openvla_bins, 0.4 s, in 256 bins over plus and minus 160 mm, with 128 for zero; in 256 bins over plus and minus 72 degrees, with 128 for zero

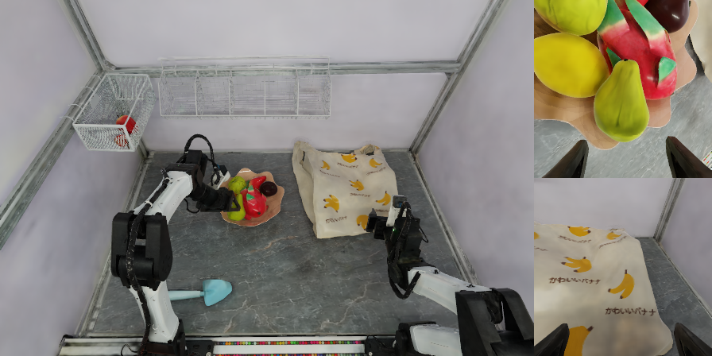R 384 113 893, 21 -51 84, 98 7 -20, 95. L -128 97 921, 49 43 76, 85 -7 -52, 70. Camera 891, -1 -63 -78

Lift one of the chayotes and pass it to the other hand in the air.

60 131 76 133 79 134 242 139 137 145 128 128 128 186
